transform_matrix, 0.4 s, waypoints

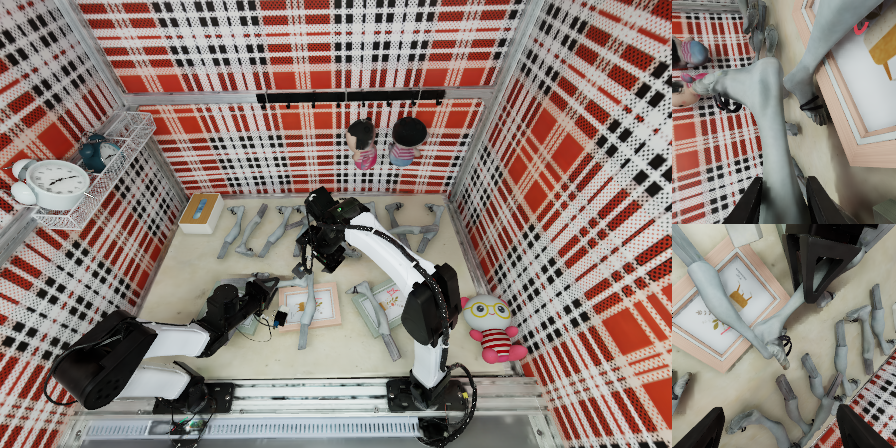R 306 -12 207, 11 42 -90, 55 73 40, 81. L 289 115 89, 75 -56 -35, -24 25 -94, 29. Camera -128 -83 876, 64 1 -77, -1 -100 -2
right matrix: -0.830 0.547 0.108 0.306 0.537 0.734 0.415 -0.012 0.148 0.403 -0.903 0.207; gripper: 0.081
left matrix: -0.610 -0.244 0.754 0.289 -0.791 0.250 -0.559 0.115 -0.052 -0.937 -0.345 0.089; gripper: 0.029

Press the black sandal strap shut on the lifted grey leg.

right matrix: -0.852 0.523 0.019 0.286 0.488 0.781 0.389 -0.012 0.189 0.340 -0.921 0.187; gripper: 0.080
left matrix: -0.679 -0.073 0.731 0.274 -0.717 0.283 -0.637 0.106 -0.160 -0.956 -0.245 0.110; gripper: 0.008
